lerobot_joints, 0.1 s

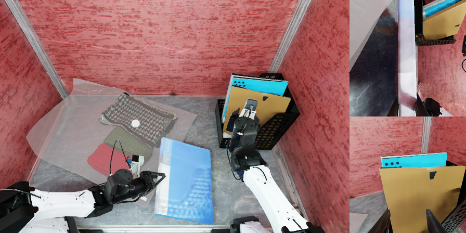R joints 8 62 43 10 30 5, 372 -332 290, 92 -37 -13, -37 -93 1, 44. L joints -57 77 21 36 2 -78, 193 -15 119, 47 -81 -35, 0 -39 92, 20. Camera -127 -60 872, 64 -1 -77, 0 -100 1
{"right_j1.pos": 8.5, "right_j2.pos": 62.2, "right_j3.pos": 43.0, "right_j4.pos": 10.5, "right_j5.pos": 29.5, "right_j6.pos": 5.0, "right_grip.pos": 46, "left_j1.pos": -57.4, "left_j2.pos": 76.9, "left_j3.pos": 20.7, "left_j4.pos": 36.0, "left_j5.pos": 1.5, "left_j6.pos": -78.3, "left_grip.pos": 21}

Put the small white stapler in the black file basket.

{"right_j1.pos": 8.8, "right_j2.pos": 61.4, "right_j3.pos": 42.8, "right_j4.pos": 10.6, "right_j5.pos": 30.2, "right_j6.pos": 4.9, "right_grip.pos": 47, "left_j1.pos": -57.9, "left_j2.pos": 76.8, "left_j3.pos": 20.4, "left_j4.pos": 41.2, "left_j5.pos": 0.8, "left_j6.pos": -78.7, "left_grip.pos": 9}
